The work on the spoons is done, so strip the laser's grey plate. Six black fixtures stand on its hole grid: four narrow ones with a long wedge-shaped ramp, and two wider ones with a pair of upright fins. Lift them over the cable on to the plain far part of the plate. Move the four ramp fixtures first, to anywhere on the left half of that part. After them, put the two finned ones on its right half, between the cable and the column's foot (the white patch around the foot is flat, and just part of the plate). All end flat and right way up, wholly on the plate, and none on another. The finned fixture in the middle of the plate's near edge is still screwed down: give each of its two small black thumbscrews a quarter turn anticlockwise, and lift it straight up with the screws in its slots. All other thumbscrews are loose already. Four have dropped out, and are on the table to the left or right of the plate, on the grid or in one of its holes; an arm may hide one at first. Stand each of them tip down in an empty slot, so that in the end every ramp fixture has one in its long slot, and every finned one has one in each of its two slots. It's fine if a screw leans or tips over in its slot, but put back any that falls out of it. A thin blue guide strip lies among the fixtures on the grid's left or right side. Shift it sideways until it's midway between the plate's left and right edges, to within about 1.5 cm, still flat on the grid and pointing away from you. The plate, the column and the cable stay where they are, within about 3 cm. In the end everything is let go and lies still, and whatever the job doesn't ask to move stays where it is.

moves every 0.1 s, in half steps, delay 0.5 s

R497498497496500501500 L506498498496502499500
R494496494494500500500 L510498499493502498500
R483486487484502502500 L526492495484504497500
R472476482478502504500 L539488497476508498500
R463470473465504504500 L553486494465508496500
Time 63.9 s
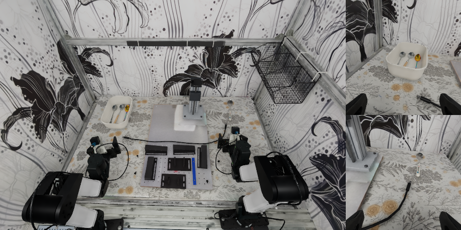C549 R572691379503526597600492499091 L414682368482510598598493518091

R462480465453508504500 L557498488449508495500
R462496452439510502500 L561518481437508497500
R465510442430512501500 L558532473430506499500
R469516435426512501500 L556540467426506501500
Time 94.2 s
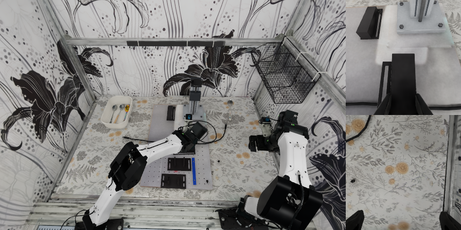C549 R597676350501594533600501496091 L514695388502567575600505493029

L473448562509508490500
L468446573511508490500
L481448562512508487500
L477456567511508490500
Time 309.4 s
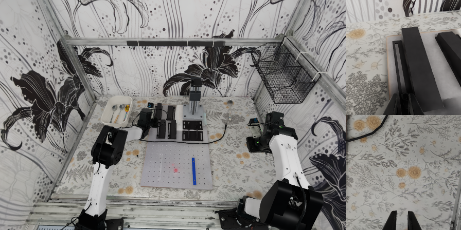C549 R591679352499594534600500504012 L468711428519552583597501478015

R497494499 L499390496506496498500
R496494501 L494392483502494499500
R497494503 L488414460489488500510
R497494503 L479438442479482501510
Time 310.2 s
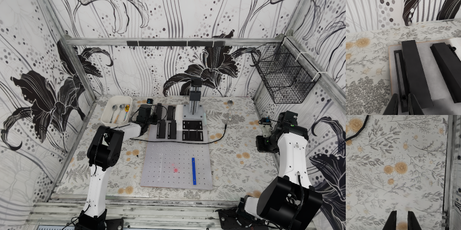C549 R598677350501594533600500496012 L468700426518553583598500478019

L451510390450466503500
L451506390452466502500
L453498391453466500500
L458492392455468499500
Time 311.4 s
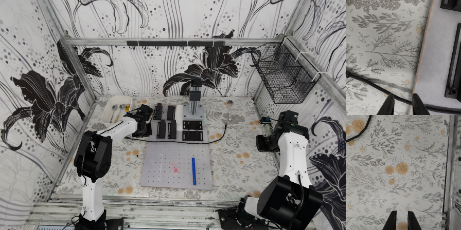C549 R597676351500594533600501497012 L456705387495594533599500515024

L479498427464484489500
L478500431467484490500
L482498443472488493500
L486504450470490494500
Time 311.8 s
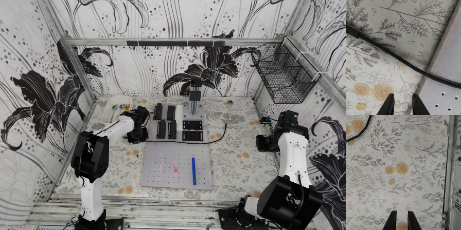C549 R597676351500594533600501497012 L452706376498599514596498528024

L488508455468492492500
L488512460465492491500
L487510464468494492500
L490510465466498493500
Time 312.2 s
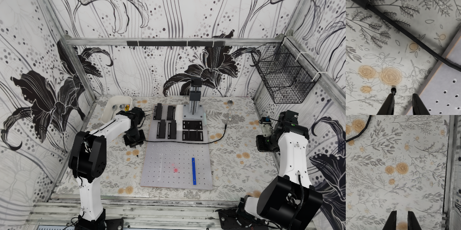C549 R597676351500594533600501497012 L450706370503600502594496535024

L492510467465500491500
L493506468469500492500
L492504465473500495500
L492498465475500496500
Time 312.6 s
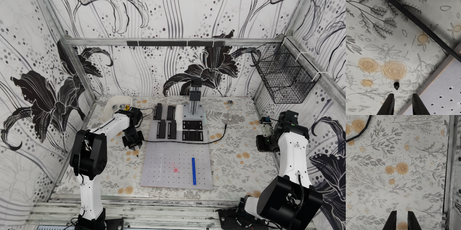C549 R597676351500594533600501497012 L449708367507599491592497539024

L494496470480502497500
L492496471482500498500
L490496472485500501500
L491496474487500500500
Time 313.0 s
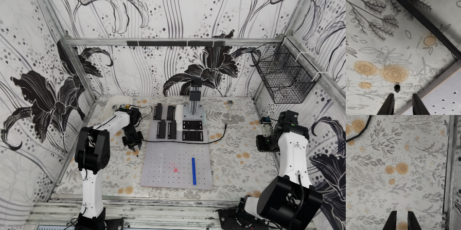C549 R597676351500594533600501497012 L449711367512597481592497539024

L489496474488500502500
L490496478490500501500
L492498484492500501500
L496500489
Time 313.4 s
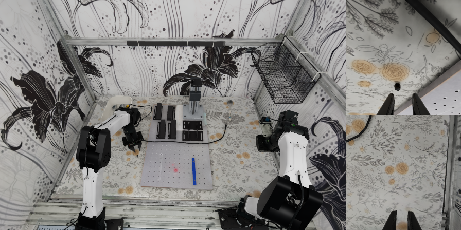C549 R597676351500594533600501497012 L449711366513597478592496539024

L500500494
hold
hold
hold
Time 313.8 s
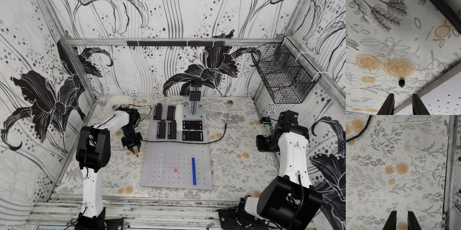C549 R597676351500594533600501497012 L448710364513596474592498539024

hold
L500504500
L502508499
L502518499
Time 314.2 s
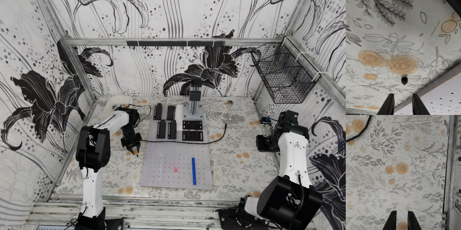C549 R597676351500594533600501497012 L448710363513595473592499539024

L504524499
L505524502
L506524504
L506524506
L506524506
L505522507
L505520507
L506516504
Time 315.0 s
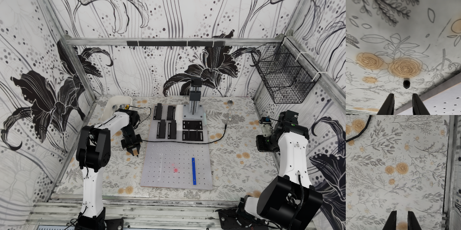C549 R597676351500594533600501497012 L448713362513595471592499539024

L506512504
L506510504
L506508504
L506508504
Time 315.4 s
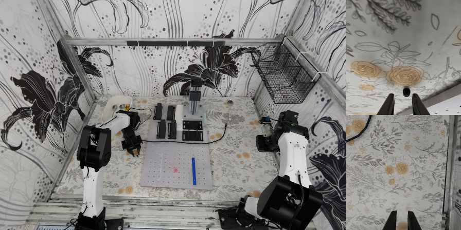C549 R597676351500594533600501497012 L448715362513595472592499539024

L505506502
L505506502
L503504501
hold
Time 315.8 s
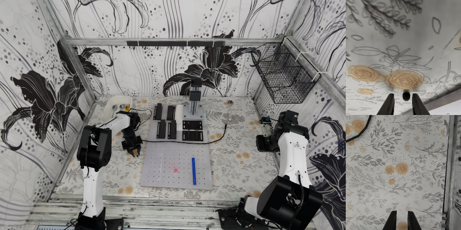C549 R597676351500594533600501497012 L448716362513595472592499539024

hold
hold
hold
L500500500498500501495
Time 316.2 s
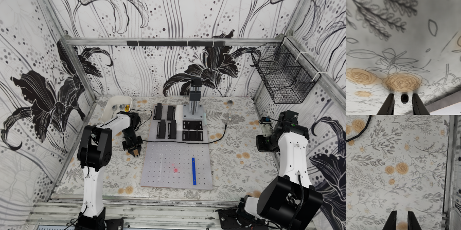C549 R597676351500594533600501497012 L448717363513595473592498539024

L500500500500500500495
L500498500500500500494
L498498501501500502494
L498498501501500502494
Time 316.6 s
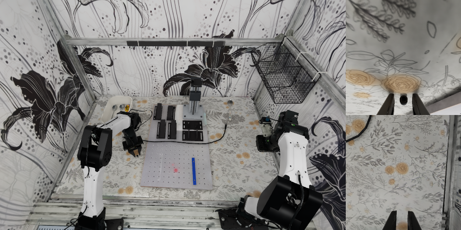C549 R597676351500594533600501497012 L448717363513595473592498539024

L500498500501502502494
L498498501500502500495
L500498500500502500495
L498498501500500500495
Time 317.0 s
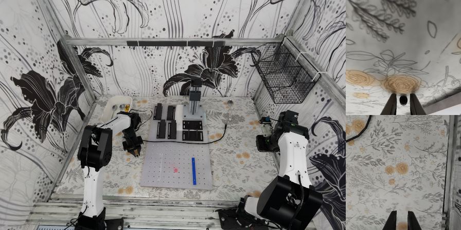C549 R597676351500594533600501497012 L449717363513595473592498539017

L498498501500500500495
L498498501500500500495
L500498500500500500507
L500492500503500501500
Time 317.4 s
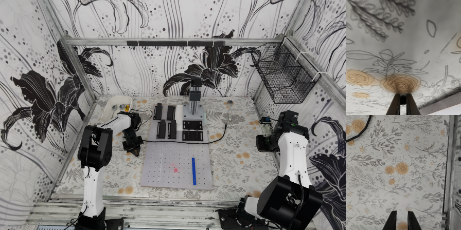C549 R597676351500594533600501497012 L449717363513595473592498539009

L498488501505500502500
L498472501515500505500
L499456503522500509500
L505434507535500515500
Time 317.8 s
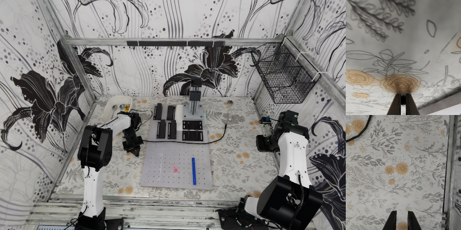C549 R597676351500594533600501497012 L449717363513595473592498539008

L513418519546502518500
L536420530555504517500
L553432536557504518500
L568454542552506516500
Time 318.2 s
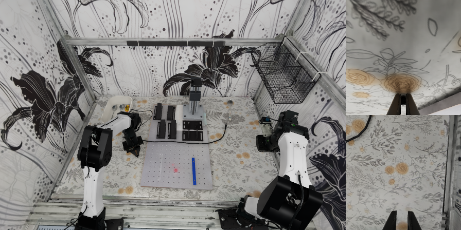C549 R597676351500594533600501497012 L448716361511596474592500539008

L575470546547504513500
L575474550544504512500
L577472556546504509500
L583472560547504507500
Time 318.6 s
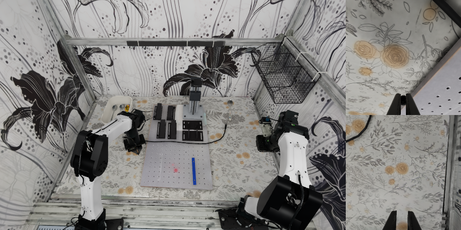C549 R597676351500594533600501497012 L454706362503600493594500534008

L585480559544504506500
L560486549535500504500
L560484549535502504500
L567480551537502504500
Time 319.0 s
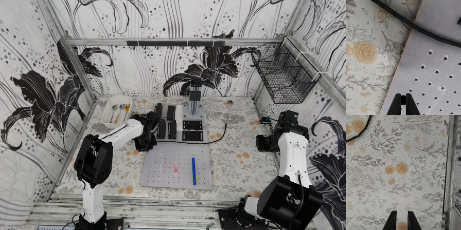C549 R597676351500594533600501497012 L467703365496599511596501526008

L581478556542504504500
L568480548536504500500
L569478546536504500500
L570476549538504499500
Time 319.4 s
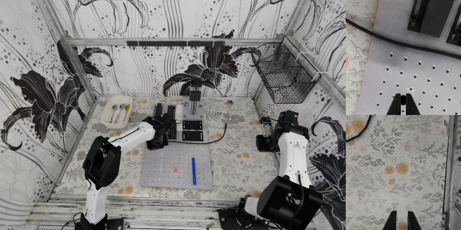C549 R597676351500594533600501497012 L479703368494597524598501521008

L584472557542506500500
L567476546536504500500
L572474542536504500500
L574472546540504499500
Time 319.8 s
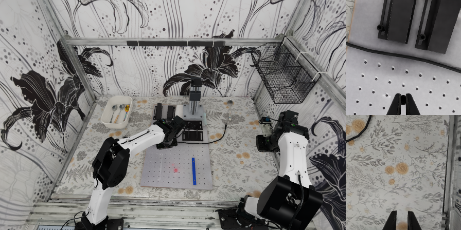C549 R597676351500594533600501497012 L490702371493593536599501515008

L586470552544506497500
L567472544537504497500
L572470542537506497500
L575466546539508497500
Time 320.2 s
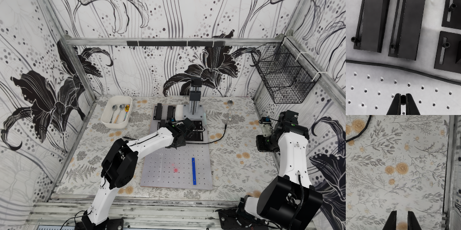C549 R597676351500594533600501497012 L501702375494587548599502510008

L590464551544510497500
L570468543537506497500
L573468540537508497500
L576466541539508497500
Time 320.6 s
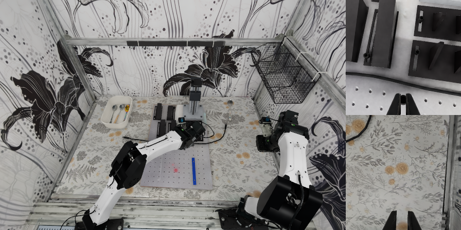C549 R597676351500594533600501497012 L512702379495580559600501507008

L591462547542508494500
L591470547542508494500
L584476540540508494500
L558476533532504495500
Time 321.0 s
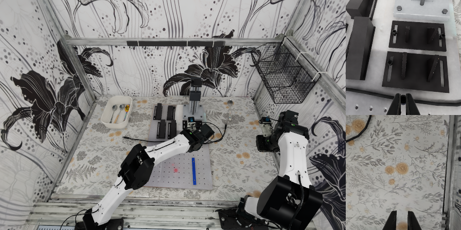C549 R597676351500594533600501497012 L523701382499572569600501501008

L538484529528502494500
L525488527523500494500
L519484525521498493500
L511498519517498494500
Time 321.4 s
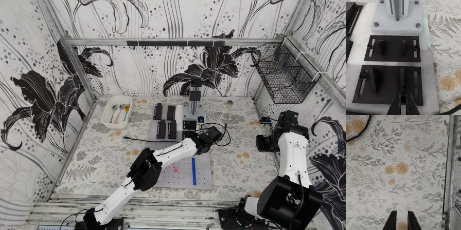C549 R597676351500594533600501497012 L537701387504561579600500495008

L506504517515498495500
L503502516513498493500
L503494516513496493500
L505486515512496492500
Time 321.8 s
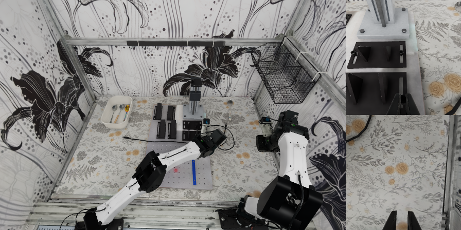C549 R597676351500594533600501497012 L541702389506556583600501492008

L505490515512496492500
L503496514513498493500
L502500512511498494500
L500500513511498494500
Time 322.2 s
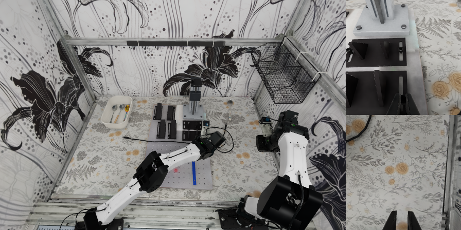C549 R597676351500594533600501497012 L541707389506555583600502492008

L503484514512496492500
L503482514512496492500
L503478514510496492500
L503480514511496494500
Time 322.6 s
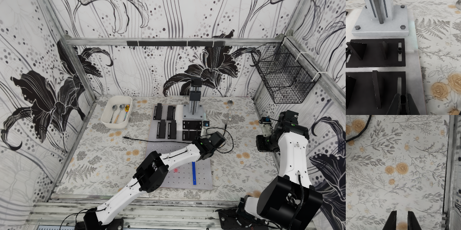C549 R597676351500594533600501497012 L540709389506555584600502492008

L503478514510496492500
L503478514511496494500
L502480512509498495500
L501484510507498495500
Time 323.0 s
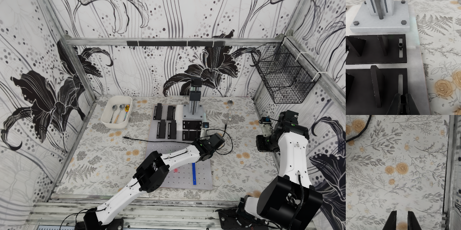C549 R597676351500594533600501497012 L541710389506554584600502492008

L500490506
L499494504
L497498503
hold
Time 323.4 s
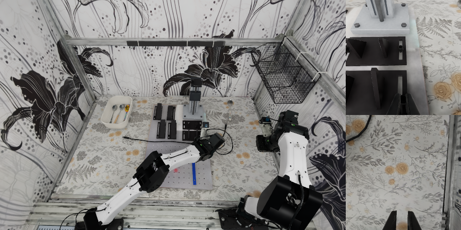C549 R597676351500594533600501497012 L541708390506552585600500493008

hold
hold
hold
hold
